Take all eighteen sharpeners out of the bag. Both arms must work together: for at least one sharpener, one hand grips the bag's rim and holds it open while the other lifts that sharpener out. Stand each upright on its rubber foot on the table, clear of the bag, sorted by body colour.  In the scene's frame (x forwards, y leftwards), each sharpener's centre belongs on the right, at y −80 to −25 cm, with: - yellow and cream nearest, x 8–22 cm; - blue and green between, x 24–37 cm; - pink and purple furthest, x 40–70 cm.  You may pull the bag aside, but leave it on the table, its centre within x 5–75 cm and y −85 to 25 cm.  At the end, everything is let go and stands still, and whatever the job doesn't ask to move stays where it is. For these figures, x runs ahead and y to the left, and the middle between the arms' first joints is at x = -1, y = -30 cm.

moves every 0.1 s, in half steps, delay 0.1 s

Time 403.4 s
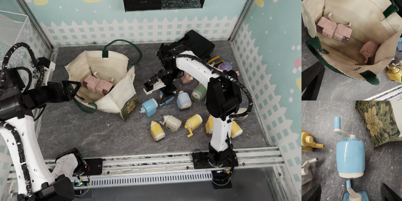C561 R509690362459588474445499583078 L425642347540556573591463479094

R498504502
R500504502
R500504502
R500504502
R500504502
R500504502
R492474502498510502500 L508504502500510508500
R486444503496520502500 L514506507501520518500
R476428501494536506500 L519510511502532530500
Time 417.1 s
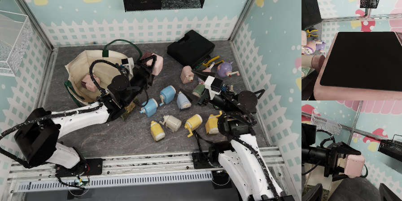C561 R531634346415485550552469579075 L507644372559491580498400490077

R500496498 L550396423502512420490
R498496498 L513392451506504434490
L485392477509496446490
L466396494512492459490
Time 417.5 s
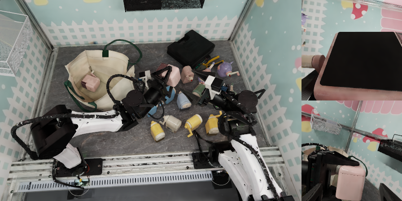C561 R531633346415485551553469579075 L521644360564482575476403498077

L464404500512490467490
L470414498512492471490
L472418496511494475490
L474424495511496477490
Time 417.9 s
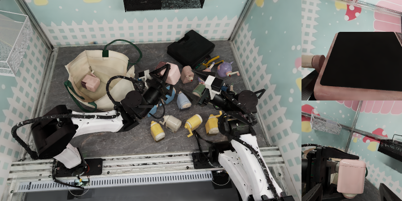C561 R531633346415485551553469579075 L520640360560477576468405497077

L478442493509498482490
L482460495507498488490
L490476497504498494490
L496492500
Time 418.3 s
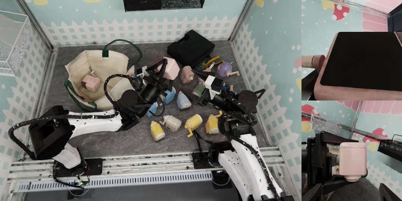C561 R531633346415485551553469579075 L518632360557469576461408492077

hold
L502508500
L502508500
L502508500
L502506500
L502506500
L502508500
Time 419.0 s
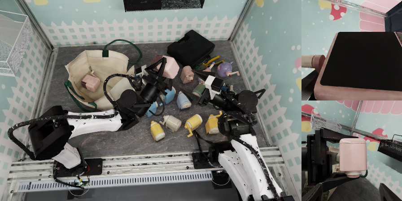C561 R531633346415485551553469579075 L517630360556467576459409491077

L502508500
L502506500
L502506500
L502504500
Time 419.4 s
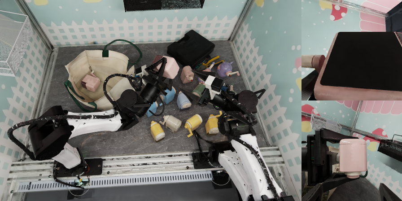C561 R531633346415485551553469579075 L518631360556468576460409491077

hold
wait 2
R471496522498498500500
R439490547498496500500
R429488556
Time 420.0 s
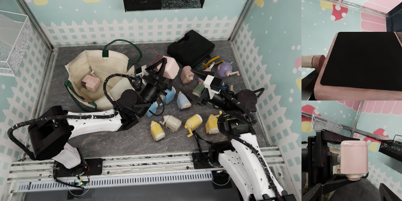C561 R528633346413486548550469581075 L518631360556468576460409491077

R441486559502508500500
R466478542508514502500
R476470527510512505500
R491474518510510505460
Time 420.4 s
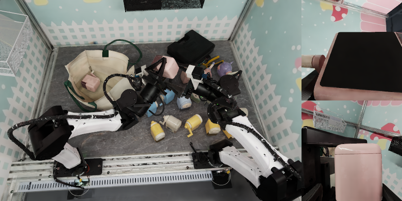C561 R517634354412491546547473584075 L517631360556468577460409491077

R499482514508508504460
R502488504506504502460
R498490500506500502460
R498490500506500502460
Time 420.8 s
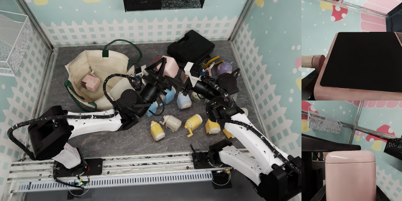C561 R516633356414489549550472582054 L517631360556468577460409491077

R498490498506500502460
R500490498506502502490
R500490498
R500492498
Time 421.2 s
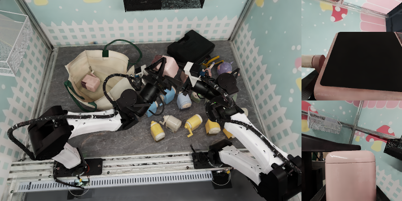C561 R516632356414489550550471581054 L517631360556468577460409491077

R500492498
R500494498 L502504500
R500494498 L502504500
R502494498 L502506502
